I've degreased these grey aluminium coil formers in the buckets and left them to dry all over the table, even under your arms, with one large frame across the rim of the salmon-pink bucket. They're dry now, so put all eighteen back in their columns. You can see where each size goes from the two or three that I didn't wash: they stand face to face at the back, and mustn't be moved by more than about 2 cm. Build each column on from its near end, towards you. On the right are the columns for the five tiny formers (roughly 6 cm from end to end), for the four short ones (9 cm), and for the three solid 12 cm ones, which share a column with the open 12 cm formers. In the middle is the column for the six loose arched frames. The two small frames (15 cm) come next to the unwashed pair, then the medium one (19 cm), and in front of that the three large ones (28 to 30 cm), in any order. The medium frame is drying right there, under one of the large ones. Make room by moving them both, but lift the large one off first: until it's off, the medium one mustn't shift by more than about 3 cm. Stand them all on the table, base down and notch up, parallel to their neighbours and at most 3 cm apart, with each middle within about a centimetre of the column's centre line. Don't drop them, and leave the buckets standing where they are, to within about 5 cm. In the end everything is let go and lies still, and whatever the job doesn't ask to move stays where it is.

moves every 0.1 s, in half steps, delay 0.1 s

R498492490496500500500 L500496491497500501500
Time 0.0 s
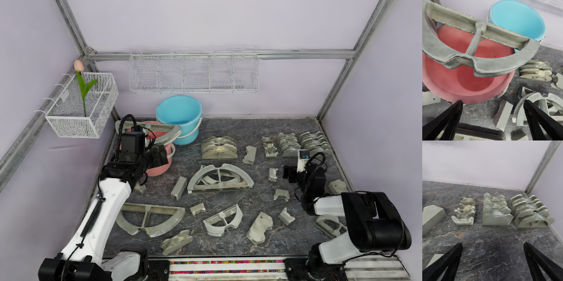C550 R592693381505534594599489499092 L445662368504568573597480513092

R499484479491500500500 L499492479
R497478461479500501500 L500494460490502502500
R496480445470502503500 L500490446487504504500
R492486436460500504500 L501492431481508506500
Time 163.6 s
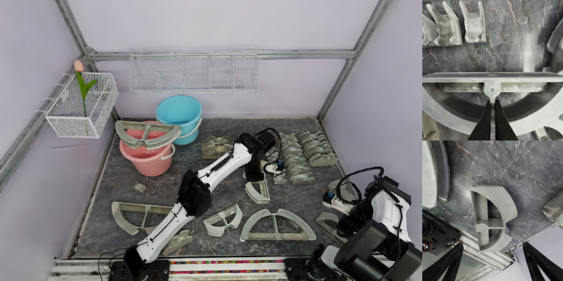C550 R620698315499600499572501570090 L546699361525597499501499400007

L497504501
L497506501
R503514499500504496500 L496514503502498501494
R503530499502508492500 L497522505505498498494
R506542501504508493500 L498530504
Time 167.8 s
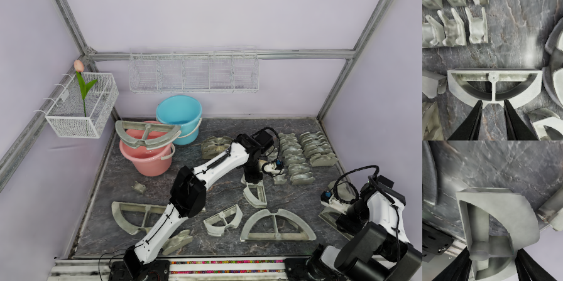C550 R621700317504600502571495570060 L545697361528596502501502400034

R472452560518456487490 L466490483465484494500
R468460569521454486490 L472500488465482489508
R465458574523452485490 L476508490466480487508
R460456580528450485490 L477518488463482488509
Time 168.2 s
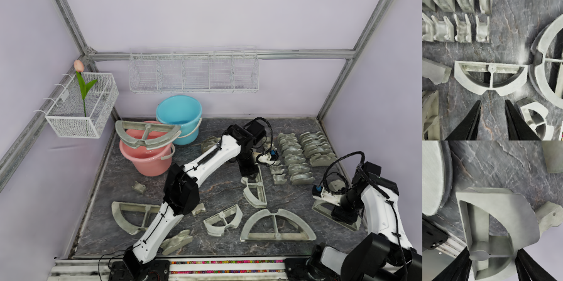C550 R615693325507599508553489584060 L541687361535594496508493401037

R455454580530450484490 L479520489463482488505
R450456578532452485490 L480518490464482487507
R445456578532452485490 L477518488464482487505
R441456573533452487490 L478516487466482487507
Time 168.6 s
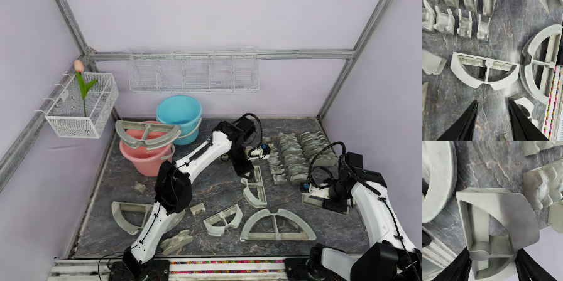C550 R606689335508598518528480594060 L536684360543590488517479404047

R437456576535454488490 L479514487466482487505
R433458572537454489490 L481514488465484485507
R428458572538454490490 L481516488465484485505
R424460567539456493490 L479518487462484486508
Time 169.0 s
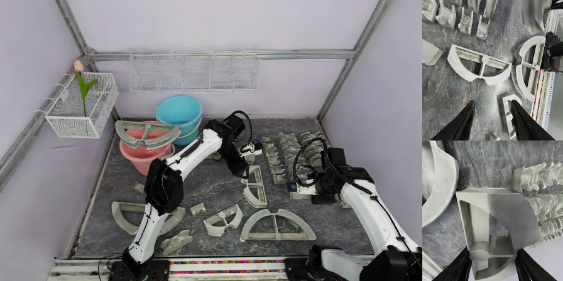C550 R595686342505596528503472596060 L532681358551584482524466409056

R421462563540456496490 L479516485464484487505
R418466557539458497490 L479512483463484484506
R414470551539458497490 L480512481463484484500
R411476543538458499490 L481508484464484482500
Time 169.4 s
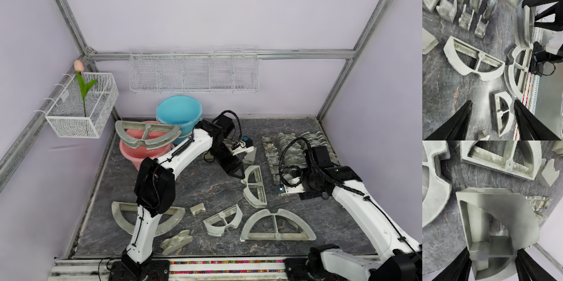C550 R582684348499592539480461590060 L527679357559577477529453417064

R410482538538460501490 L481510484464484482500
R410482533537462503490 L482512482464484482500
R407480529538462504490 L482510482462486481500
R405480524538462505490 L483510480464486482500
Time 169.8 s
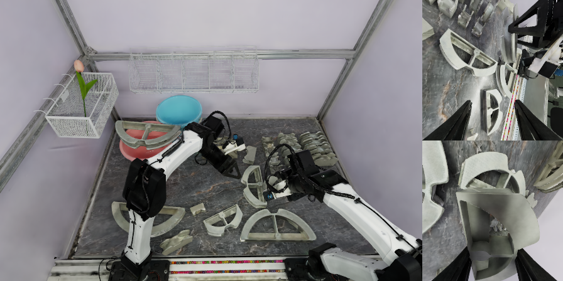C550 R568684350490588546460454579060 L523676354568569474532441426066

R406482518535464506490 L484512483464486482500
R431478521530474508490 L491518487470490487500
R438478521527478509490 L498522490474492489500
R444482519524482510490 L504528491478494491500
